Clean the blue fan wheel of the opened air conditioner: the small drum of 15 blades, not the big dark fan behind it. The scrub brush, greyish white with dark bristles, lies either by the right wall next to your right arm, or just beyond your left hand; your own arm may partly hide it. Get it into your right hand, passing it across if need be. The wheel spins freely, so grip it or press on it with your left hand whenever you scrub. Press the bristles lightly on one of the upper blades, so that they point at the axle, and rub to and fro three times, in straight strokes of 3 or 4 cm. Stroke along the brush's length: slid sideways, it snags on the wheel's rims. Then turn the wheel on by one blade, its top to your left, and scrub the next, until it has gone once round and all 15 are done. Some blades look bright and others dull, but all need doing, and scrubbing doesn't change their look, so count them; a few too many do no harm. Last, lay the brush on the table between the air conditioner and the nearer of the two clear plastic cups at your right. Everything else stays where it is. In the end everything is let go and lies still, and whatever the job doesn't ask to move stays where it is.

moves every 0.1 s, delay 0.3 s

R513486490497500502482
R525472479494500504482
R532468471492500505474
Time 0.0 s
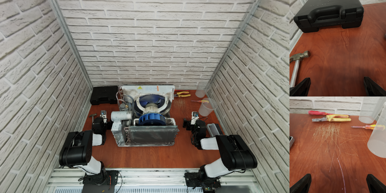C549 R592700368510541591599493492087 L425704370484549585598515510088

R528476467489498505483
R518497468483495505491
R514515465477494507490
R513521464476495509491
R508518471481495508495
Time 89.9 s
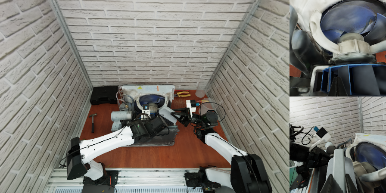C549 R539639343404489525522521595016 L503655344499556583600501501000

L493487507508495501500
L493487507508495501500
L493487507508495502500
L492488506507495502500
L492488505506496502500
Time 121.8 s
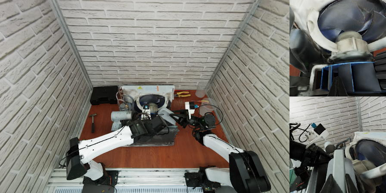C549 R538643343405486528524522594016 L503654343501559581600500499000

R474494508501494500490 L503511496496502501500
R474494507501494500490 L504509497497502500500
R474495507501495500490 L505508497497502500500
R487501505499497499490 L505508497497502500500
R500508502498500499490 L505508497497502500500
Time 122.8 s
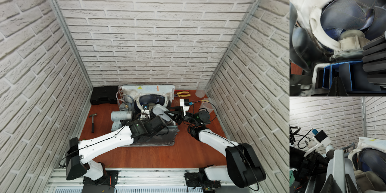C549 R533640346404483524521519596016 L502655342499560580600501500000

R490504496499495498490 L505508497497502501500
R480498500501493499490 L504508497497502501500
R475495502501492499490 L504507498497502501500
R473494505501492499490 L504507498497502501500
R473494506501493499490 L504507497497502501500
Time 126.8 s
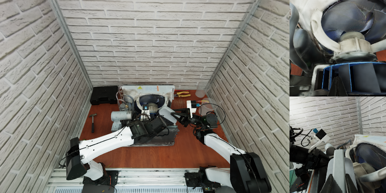C549 R540639343405485527524521595016 L502655343498557582600501501000

L493487509508495501500
L494487509508495501500
L494487508507495500500
L493488506506496501500
L493488505505497501500
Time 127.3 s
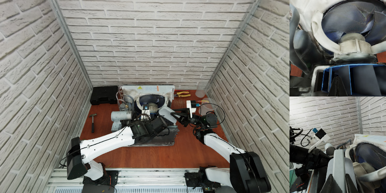C549 R540640344405485527524522595016 L503655344497555583600501503000

L493488504505497500500
L495489503504498500500
L496491502503498500500
L497493501
L498494500
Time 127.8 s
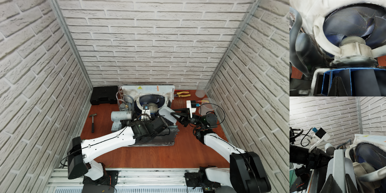C549 R540640344405485527524522595016 L502654345495552585600502505000

L498496499
L498498499
L498499499
L499499499
L499499499
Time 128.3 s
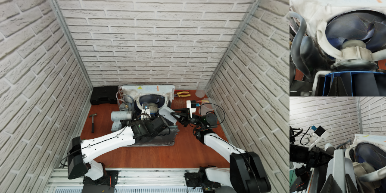C549 R539640344405485527524522595016 L502652345494550586600502506000

hold
hold
hold
L514492501503507499500
L527486503505513499500
L528486503505512499500
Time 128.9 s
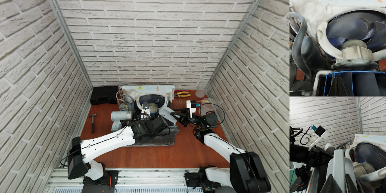C549 R539640343405485527523522595016 L501652345494550586600502506000

L531495499501515499500
R501500500 L534504493496518500500
L529514489490518500500
L522522486487516500500
L516518488489511500500
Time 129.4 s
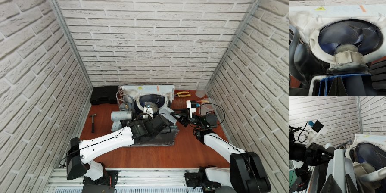C549 R539640343405485527523522595016 L507648346503547588600502495000

L511513491493508500500
L502511494495502500500
L495511496496498500500
L488514495494494500500
L483516495493491500500
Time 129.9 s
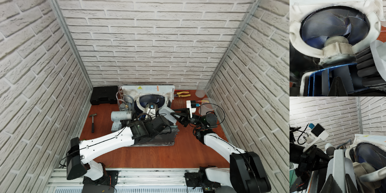C549 R539640343405485527523522595016 L511652343512555583599501485000

R500502500 L481519494492491501500
R499504500500499499490 L481521493491492502500
R495511500 L487519493492495502500
R492518500 L494517493494498502500
R492516499 L499514494495500501500
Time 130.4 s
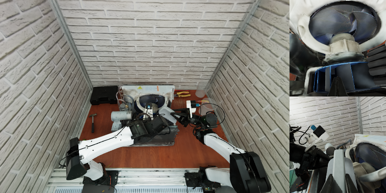C549 R539640343405485527523522595016 L506653343504558582600500495000

R495512498 L501513495495501501500
R492504500501500500490 L502512496496501501500
R486500503501498500490 L503512496496501501500
R481497505502497501490 L503512496496501501500
R478496507501496500490 L504511497496502501500
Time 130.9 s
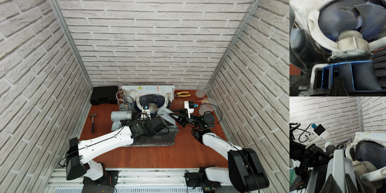C549 R537642344404486526522521595016 L503654342501559581600500499000

R478496506501496500490 L504510497496502501500
R478496505501496500490 L504510497497502501500
R491503503499499500490 L504509498497502501500
R504509500497502499490 L504509498497502501500
R514515497496503499490 L504509498497502501500
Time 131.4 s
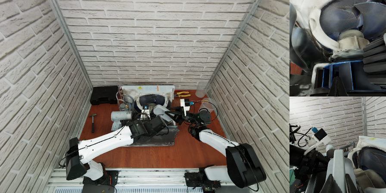C549 R530638346403484520517518597016 L502655342500560580600501500000

R519518495496504498490 L504508498497502501500
R522520492496504498490 L504508498
R521519489496503498490 L503508498
R507512491498499498490 L503509498497502501500
R493505495499496499490 L503508498497502501500
